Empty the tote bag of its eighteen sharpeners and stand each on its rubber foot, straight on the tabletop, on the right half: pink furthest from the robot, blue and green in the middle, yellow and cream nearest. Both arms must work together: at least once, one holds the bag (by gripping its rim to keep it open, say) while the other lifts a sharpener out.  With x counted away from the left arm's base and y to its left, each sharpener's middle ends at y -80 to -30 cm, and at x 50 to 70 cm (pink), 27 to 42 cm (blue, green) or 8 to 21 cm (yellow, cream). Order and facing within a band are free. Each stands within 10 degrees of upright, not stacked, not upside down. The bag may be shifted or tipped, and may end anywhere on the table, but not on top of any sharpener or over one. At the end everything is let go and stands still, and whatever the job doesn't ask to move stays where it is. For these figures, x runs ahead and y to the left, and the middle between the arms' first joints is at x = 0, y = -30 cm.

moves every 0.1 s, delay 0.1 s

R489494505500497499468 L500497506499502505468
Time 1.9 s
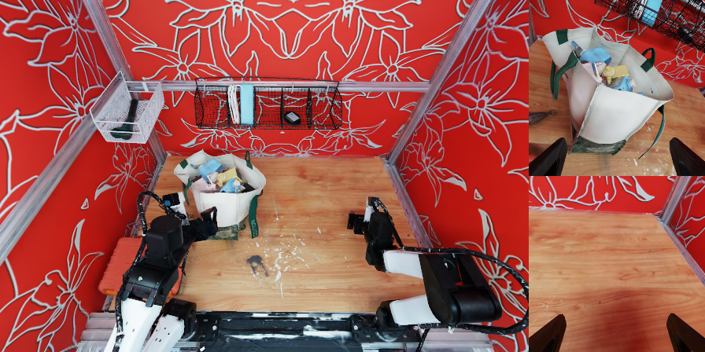C549 R590697375517542589599490486092 L447653347516537591593464499092

R477488511501493499468 L499493511498504509468
R467482516501490499483 L499489517497506513483
R463475520502489499500 L498484520498507515500
R463476518501490498500 L499483519499508516500
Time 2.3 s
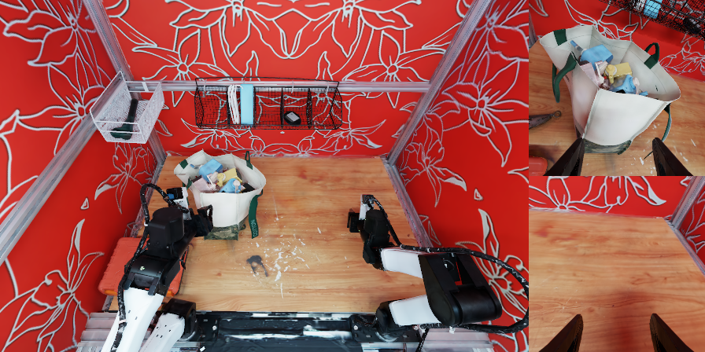C549 R583695378511542590599490493060 L446653351515543589596471498061

R462478515500490498500 L499485519499510517500
R461480513499489498500 L499486520499510517500
R464480512499490498500 L498487521499511516500
R463480511498491498500 L498488523498511516500
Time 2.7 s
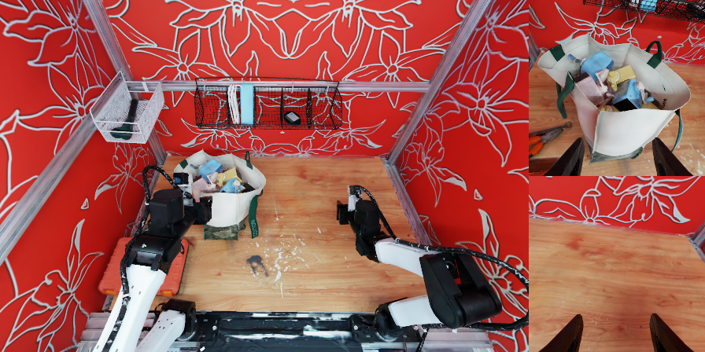C549 R570687383500540592599490504060 L445649358514548586599485492061

R461480510497490498500 L497488524498512516500
R461482509496490498500 L498489524498512516500
R462483508495491498500 L497489525499513515500
R461484506494491498500 L496490526498514515500
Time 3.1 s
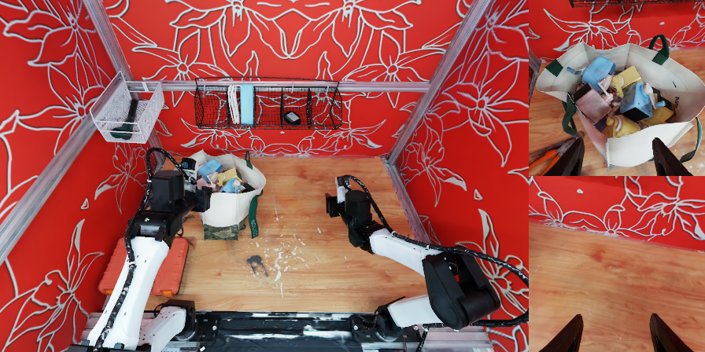C549 R558680386491540591598489515060 L444648367514555582599499483061

R461484504493492498500 L495492527498514515500
R462483503492492499500 L495494528497514514500
R462484502491493499500 L495495528497515514500
R463485501491493500500 L494496528497515513500
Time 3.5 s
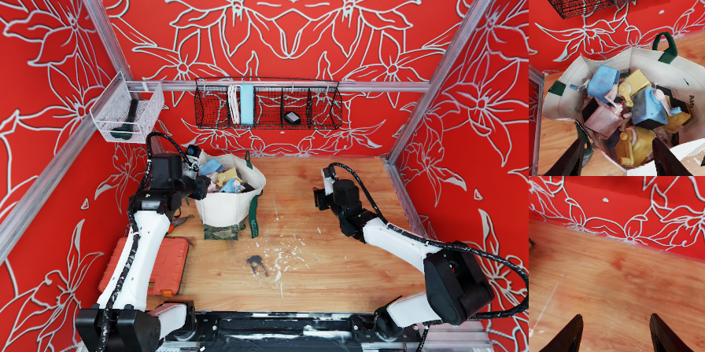C549 R545672389482543588596489525060 L442647377515560578595512472061

R462486500489494500500 L493497529498515513500
R462486499488494500500 L492499529498516513500
R462485498488495500500 L492499529498516513500
R462487498488495501500 L490500530498516513500
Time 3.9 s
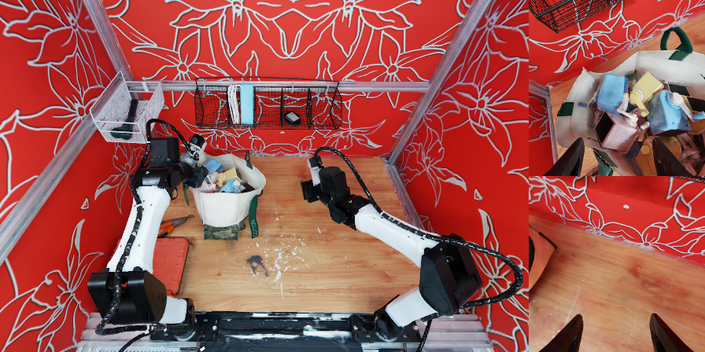C549 R532665390476549584594491532060 L439647387517565574589522460061

R462489497487496500500 L490501530498517513500
R463491498487496500500 L489502528498516512500
R462492499488496500500 L488503528498517512500
R461494500490496501500 L488504527498517512500
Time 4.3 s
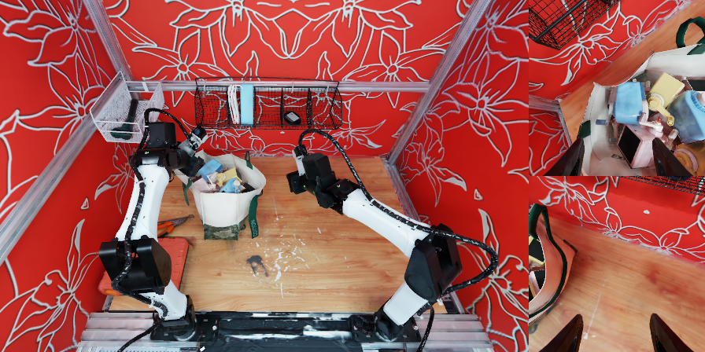C549 R519658392471555579593495537060 L434647398518568571579532448061

R463496500491497500500 L488504525498516511500
R463499501493497501500 L488506522499516511500
R465499501495497501500 L490507517499515510500
R469500501497497501500 L491506514499513509500
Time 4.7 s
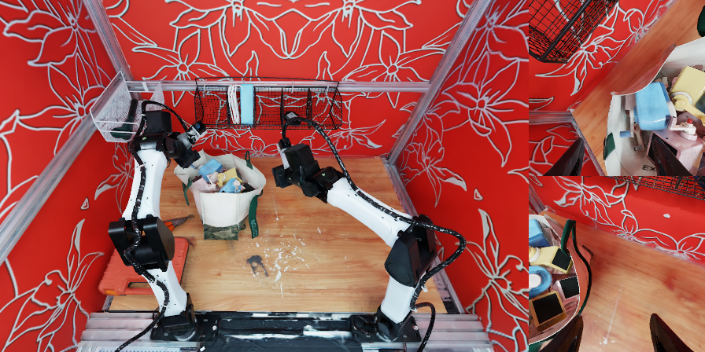C549 R507655394468558574591498541060 L429648408519571568567541439061

R473499501498497501500 L493505512499511507500
R482499501 L497504507499509504500
R485498501 L497504505499507503500
R486498501500499501500 L498505504499506502500
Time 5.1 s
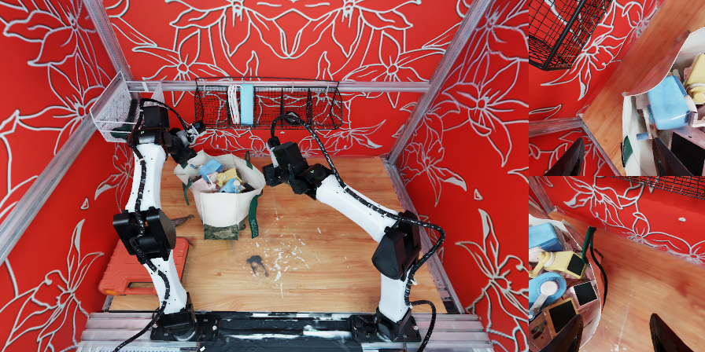C549 R499655394465559573590499544060 L427649412519572567558546433061

R485498501 L498504505499505502500
R485499500 L498504505499505501500
R486498502500498501500 L498504504499504501500
R488497502 L497504504499504501500
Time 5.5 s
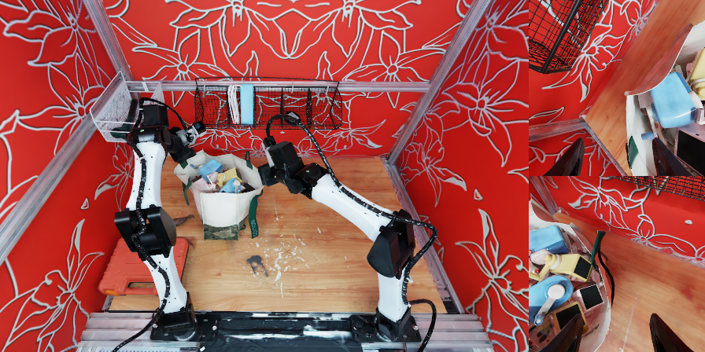C549 R495655395463558572589500545060 L426649413519573566554548431061

R488498502 L498504504499504500500
R488498501500499501500 L498504504499504500500
R491500499 L499505503499503499500
R494501499 L500505501498503499500
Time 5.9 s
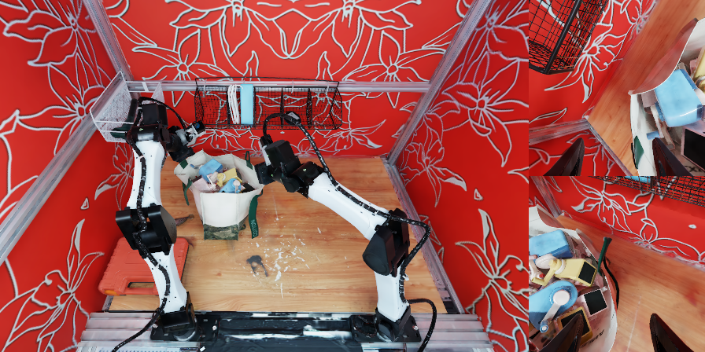C549 R493655396462558573589500546060 L425649414519573566552550431061

R496500500 L501504501
R496500500 L501503501
R496500500 L501504500
R496500500 L500504500
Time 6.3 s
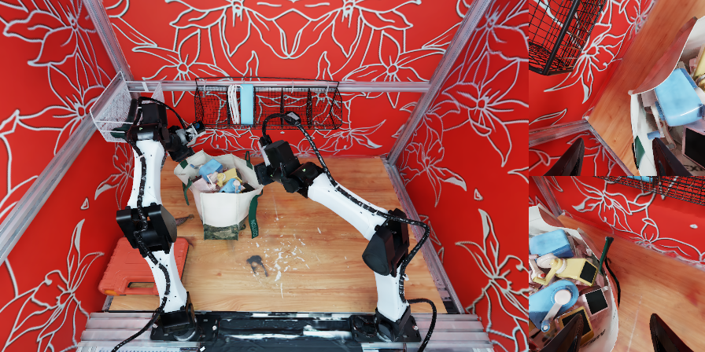C549 R492655395462558572589500546060 L425649414519573565551549430061

R496500500 L500503500
R498499500
hold
hold
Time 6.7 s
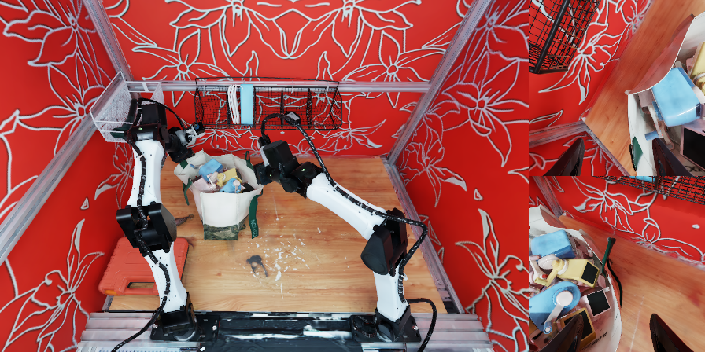C549 R491655395462558572589501546060 L425650414521574564551548428061

hold
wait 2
R496505505500499500500 L501507503500498500500
R492510509500498500500 L502514505
R489516514500497500500 L502523509501497500500
